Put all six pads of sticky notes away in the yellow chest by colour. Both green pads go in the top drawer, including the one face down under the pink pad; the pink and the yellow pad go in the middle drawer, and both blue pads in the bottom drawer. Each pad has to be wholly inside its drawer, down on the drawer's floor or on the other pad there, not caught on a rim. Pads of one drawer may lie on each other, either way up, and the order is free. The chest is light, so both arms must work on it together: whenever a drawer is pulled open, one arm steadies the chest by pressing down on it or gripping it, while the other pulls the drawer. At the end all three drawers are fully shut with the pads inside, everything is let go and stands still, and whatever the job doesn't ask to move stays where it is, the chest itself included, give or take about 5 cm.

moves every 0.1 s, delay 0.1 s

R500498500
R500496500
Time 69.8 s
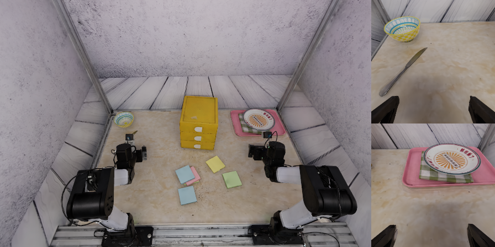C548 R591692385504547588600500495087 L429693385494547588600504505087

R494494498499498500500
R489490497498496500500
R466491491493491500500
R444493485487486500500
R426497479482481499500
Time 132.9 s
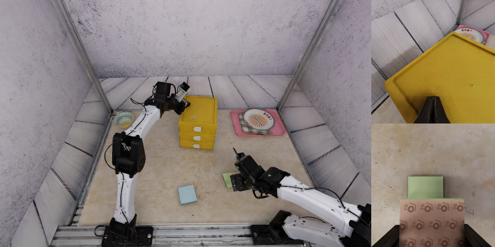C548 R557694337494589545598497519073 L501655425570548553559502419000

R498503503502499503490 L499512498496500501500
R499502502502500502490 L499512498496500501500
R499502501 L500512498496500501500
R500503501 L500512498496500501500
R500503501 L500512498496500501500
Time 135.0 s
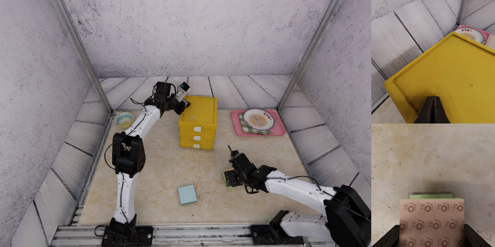C548 R552701347491587548598500518073 L501655425570548553559502419000

R498517503 L500512498496500501500
R499515501499499499490 L500512498496500501500
R499511500 L500512498496500501500
R499509500499499499490 L499512498496500501500
R500507500 L500512498496500501500
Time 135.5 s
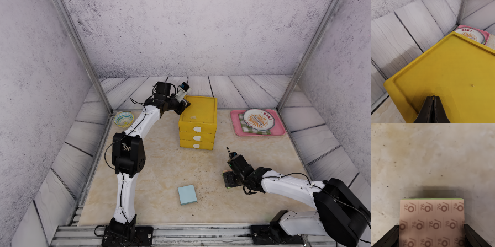C548 R552706347491587548598500518073 L501655425570548553559502419000

R500505500 L500512498496500501500
R500504500 L500512498496500501500
R499504500 L499512498496500501500
R500504499 L500512498496500501500
R500504499 L500512498496500501500
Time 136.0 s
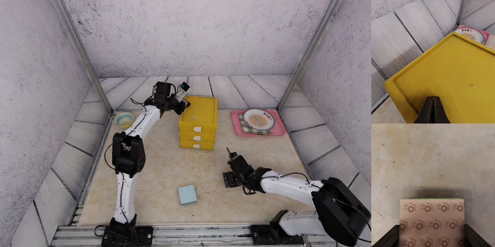C548 R552706347491588548598500518073 L501655425570548553559502419000

R500503499 L500512498496500501500
R500502499 L500512498496500501500
L500512498496500501500
L500512498496500501500
L499512498496500501500
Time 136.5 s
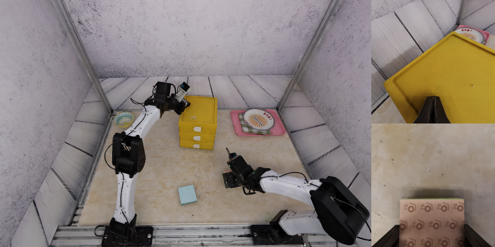C548 R552707347492588547598499519073 L501655425570548553559502419000

R500500500500500500514 L499512498496500501500
R500500500500500500514 L500512498496500501500
R500500500500500500511 L500512498496500501500
L500512498496500501500
L500512498496500501500
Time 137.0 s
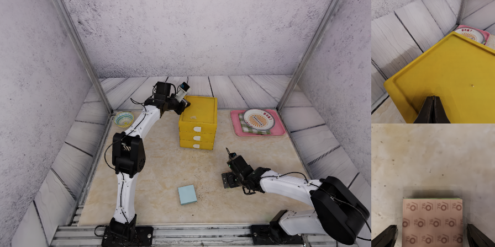C548 R552707347492588547598499519085 L501655425570548553559502419000

L500512498496500501500
L500512498496500501500
L499512498496500501500
R497491504502500502500 L499512498496500501500
R493481509505500504500 L500512498496500501500
R494468506506500504500 L500512498496500501500
R495454503506501504500 L500512498496500501500
R495447507509508501500 L499512498496500501500
R498448511510517498500 L500512498496500501500
R479449519516519497500 L500512498496500501500
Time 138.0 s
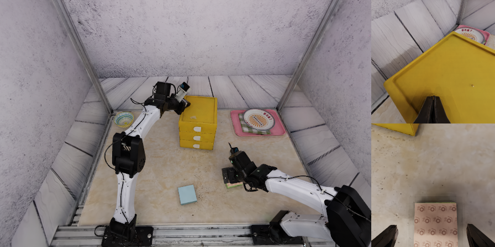C548 R549693350490583555599501516085 L501655425570548553559502419000

R462446527523521498500 L500512498496500501500
R448445534528519498500 L500512498496500501500
R444444538531519499500 L500512498496500501500
R446442543532520500490 L500512498496500501500
R445440546533519500490 L499512498496500501500
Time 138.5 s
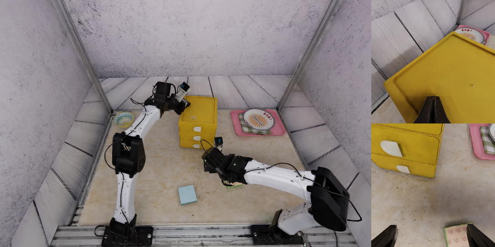C548 R526677362503565576600494501082 L501655425570548553559502419000

R447445544530517502486 L499512498496500501500
R450451540526514503491 L500512498496500501500
R472466530519511502493 L500512498496500501500
R490478523514508501500 L500512498496500501500
R503486515509506500500 L500512498496500501500
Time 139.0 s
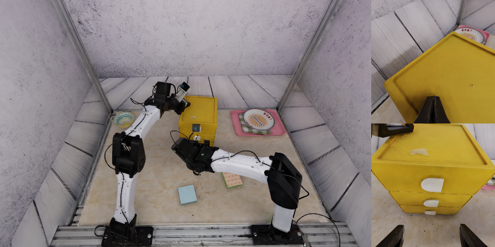C548 R508665376512544589599496488066 L501655425570548553559502419000

R503489513507504500500 L500512498496500501500
R503492510505504500500 L500512498496500501500
R503493507504504500500 L499512498496500501500
R502494505503503500500 L499512498496500501500
R501493504503503500500 L500512498496500501500
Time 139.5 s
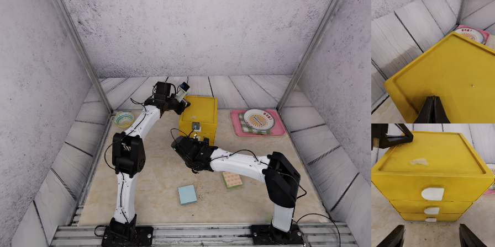C548 R508664379513541590599497487066 L501655425570548553559502419000

R501493504503503500500 L500512498496500501500
R501493504503503500500 L500512498496500501500
R501493503503502500500 L500512498496500501500
R502494502 L500512498496500501500
R501496501 L500512498496500501500
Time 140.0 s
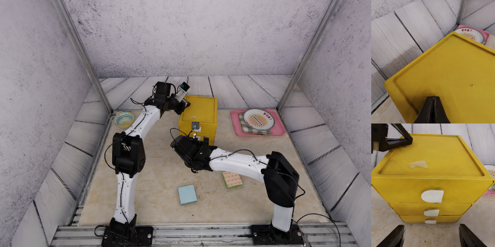C548 R508663379515539591599497485066 L501655425570548553559502419000

R501497501 L499512498496500501500
R500498500 L499512498496500501500
L500512498496500501500
L500512498496500501500
R501502510 L500512498496500501500
R502505520 L500512498496500501500
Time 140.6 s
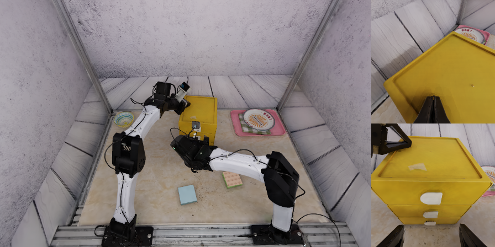C548 R508662380515538591599497485066 L501655425570548553559502419000

R502507527 L500512498496500501500
R499510529 L500512498496500501500
R495509524498497501500 L499512498496500501500
R493506519498496501500 L499512498496500501500
R492504513498496501500 L500512498496500501500
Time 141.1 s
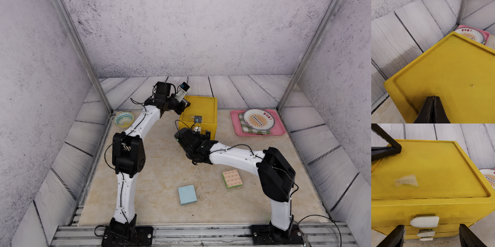C548 R512664391519537591598496481066 L501655425570548553559502419000

R492504509498496501500 L500512498496500501500
R492506505498496501500 L500512498496500501500
R494506503498496502500 L500512498496500501500
R495506503499497502500 L500512498496500501500
R495506503499498502500 L500512498496500501500
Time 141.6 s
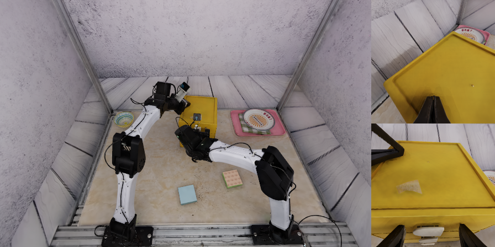C548 R511663392517538591599496483066 L501655425570548553559502419000

R496506503 L499512498496500501500
R496506503 L499512498496500501500
R497505502 L500512498496500501500
R498505502 L500512498496500501500
R499504501 L500512498496500501500
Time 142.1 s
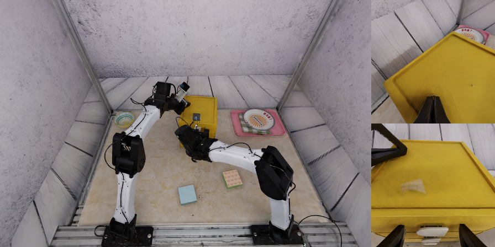C548 R509664392515538591599497485066 L501655425570548553559502419000

R500503501 L500512498496500501500
R501503501 L500512498496500501500
R501502501499500500492 L500512498496500501500
R501503501499500500492 L499512498496500501500
R501502501499500500485 L499512498496500501500
R501501500500500500485 L500512498496500501500
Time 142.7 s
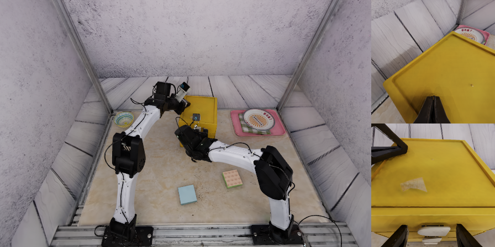C548 R509665393515539591599497485054 L501655425570548553559502419000

R500500500500500500485 L500512498496500501500
R500499500500500500485 L500512498496500501500
R499499493500500500485 L499512498496500501500
R498499487500500500485 L500512498496500501500
R495499469500500500492 L500512498496500501500
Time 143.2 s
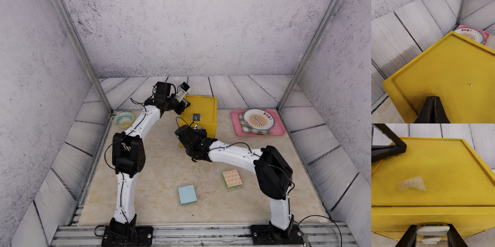C548 R510665393515539591599497485036 L501655425570548553559502419000

R493499452500500500492 L500512498496500501500
R493499434500501500492 L500511498496500501500
R491499423 L500512498496500501500
R491499419 L500511498496500501500
R491498419 L499511499496500501500
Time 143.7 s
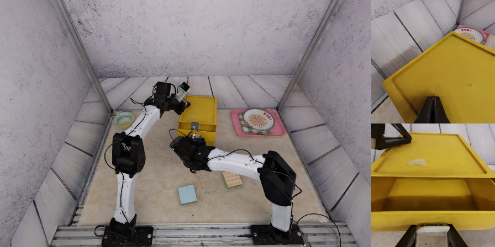C548 R506665375517538591599497483036 L501655425570548552559502419000

R494498426 L500511499496500501500
R495497434 L500512499496500501500
R498497450 L500512499496500501500
R499496462 L500511499496500501500
R501496475 L500511499496500501500
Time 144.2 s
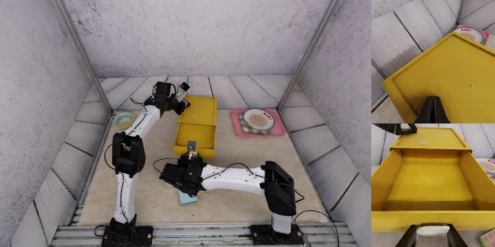C548 R503665355516538591599498483036 L501655425571548552559502419000

R502496483 L500511499496500501500
R503496488500499499531 L500511499496500501500
R503496490500499499531 L500511499496500501500
R503496490500499498520 L500511499497500501500
R503495490501498497500 L500511499497500501500
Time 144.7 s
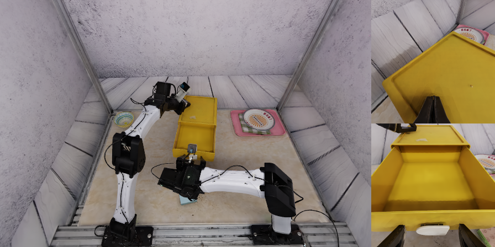C548 R503665353516539591598500482065 L501655425571548552559502419000

R502495492501498496500 L500511499496500501500
R502495494501499497500 L500512499496500501500
R504494498 L500511499497500501500
R504494500 L500511499496500501500
R502494501 L500511499496500501500
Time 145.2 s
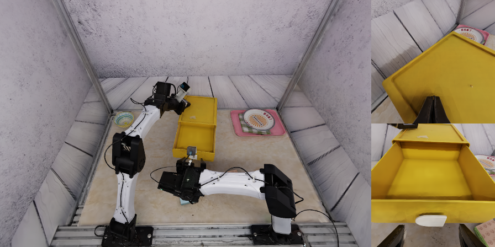C548 R503666350516540590599496484065 L501655425571548552559502419000

R501493501 L500511499496500501500
R500494501 L500511499497500501500
R500495501 L500511499497500501500
R500496500 L500511499497500501500
R499497500 L500511499496500501500
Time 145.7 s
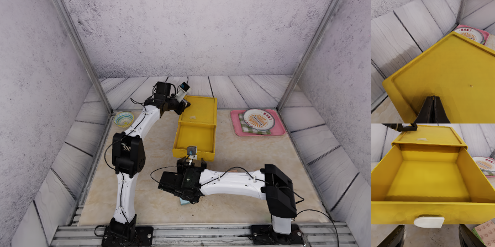C548 R504665350517538591599496484065 L501655425571548552559502419000

L500512499496500501500
L500511499497500501500
L500511499497500501500
L500511499496500501500
L500512499496500501500
R499501495 L500511499497500501500
R499501491 L500511499496500501500
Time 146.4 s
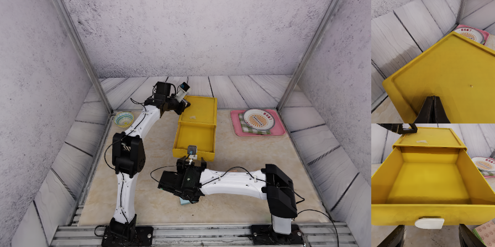C548 R504664350516538591599497484065 L501655425571548552559502419000

R501502483498498500505 L500512499496500501500
R505504477496497500505 L500511499497500501500
R522508479492494500509 L500511499497500501500
R539514482488492500507 L500511499496500501500
R559525492483489499510 L500511499496500501500
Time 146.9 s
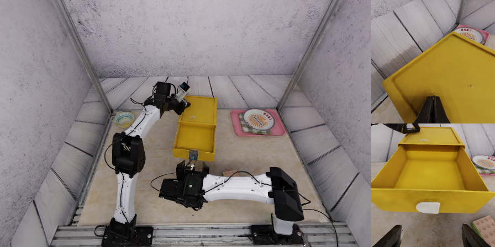C548 R509663342511541590599498489075 L501655425571548552559502419000

R563532499480486500506 L500512499496500501500
R565541508479484500507 L500511499497500501500
R559546512479482501505 L500511499497500501500
R550549512481477502500 L500511499496500501500
R542550512482473502500 L500512499496500501500
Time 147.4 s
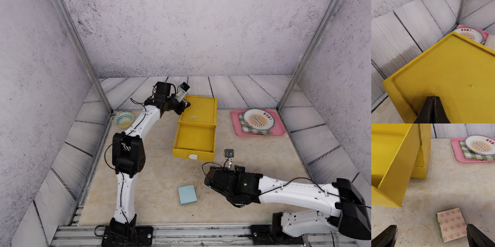C548 R543675345503561580600499497085 L501655425571548552559502419000

R526540514489475504500 L500511499497500501500
R511529516496477506500 L500511499497500501500
R493526512500480506500 L500512499496500501500
R484526506502483505500 L500511499496500501500
R483525502502487504500 L500511499497500501500
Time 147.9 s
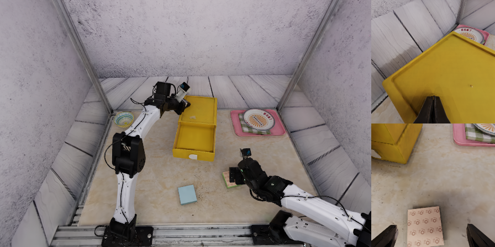C548 R557688349491568573599503511085 L501655425571548552559502419000

R487523500501491504500 L500511499497500501500
R489515501501493503500 L500511499497500501500
R490508501501494503500 L500512499496500501500
R491504502501495503500 L499511499496500501500
R492505501500495503500 L500511499497500501500
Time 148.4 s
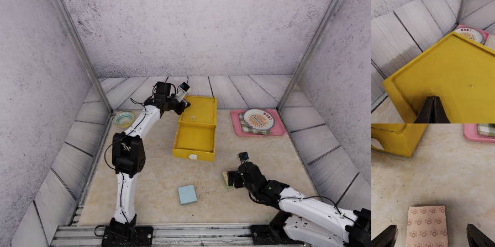C548 R555693349486567573599504515085 L501655425571548552559502419000

R493507500500496502500 L500511499497500501500
R493507499500495502500 L500511499497500501500
R495506499499496501500 L500512499496500501500
R496503500 L500512499496500501500
R497500501 L500511499497500501500
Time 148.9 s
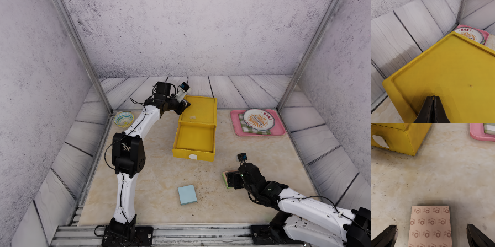C548 R553694348482567572598505519085 L501655425571548552559502419000

L500511499497500501500
L500512499496500501500
L500512499496500501500
L500512499496500501500
R497509506 L500511499497500501500
R493517512499502499500 L500511499496500501500
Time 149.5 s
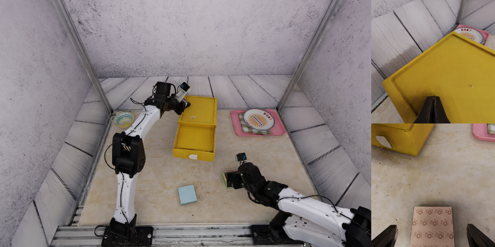C548 R552694349482567572598506520085 L501655425571548552559502419000

R494526511497502497500 L500511499496500501500
R496527507496501496500 L500511499497500501500
R498519505497502498500 L500511499497500501500
R499516504498502498500 L500511499497500501500
R500513502498502498500 L500511499496500501500
